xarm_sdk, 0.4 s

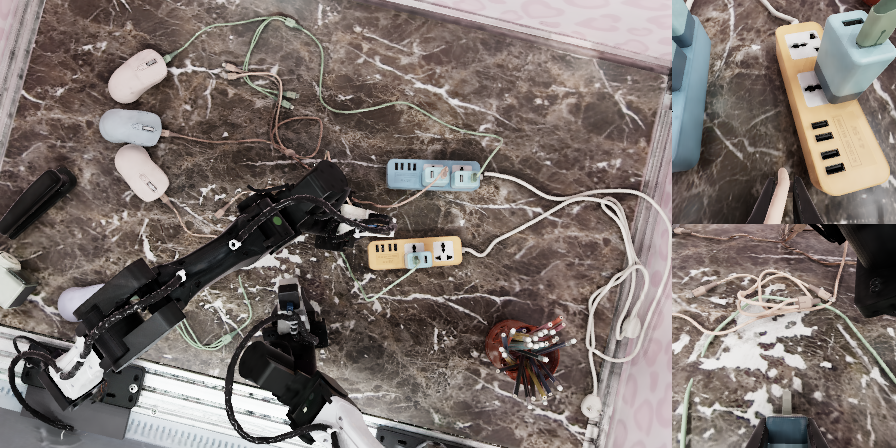R 217 -10 34, 70 26 -67, 35 -94 0, 26. L 361 -109 29, 5 -75 -66, -100 -8 2, 14. Camera 305 -52 1169, 4 0 -100, 24 -97 1
right.set_servo_cartesian([217.1, -10.3, 33.6, -179.7, -47.9, 20.0])
right.set_gripper_position(234)
left.set_servo_cartesian([361.4, -108.6, 29.1, 178.6, -48.6, -84.4])
left.set_gripper_position(128)

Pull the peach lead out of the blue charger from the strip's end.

right.set_servo_cartesian([215.6, -13.9, 30.3, -181.2, -47.3, 21.1])
right.set_gripper_position(452)
left.set_servo_cartesian([362.0, -108.9, 29.8, 178.8, -48.7, -84.6])
left.set_gripper_position(256)
